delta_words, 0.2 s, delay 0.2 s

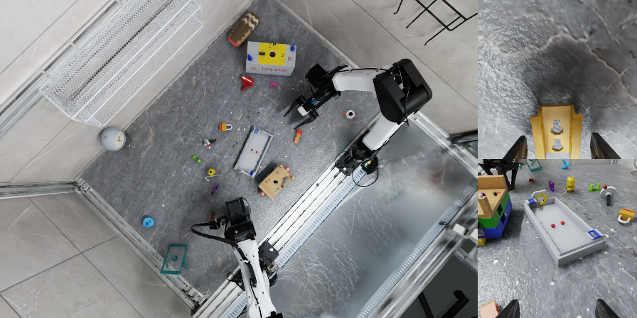R 205 869 216, -74 32 -60, -63 -1 78, 61. L 6 905 -164, -1 100 0, -13 0 99, 52. Camera 928, 0 100 7, 100 0 0

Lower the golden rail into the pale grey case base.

R right 0 tipaway 0 close 1 L left 1 down 2 near 2 tipaway 0 close 5
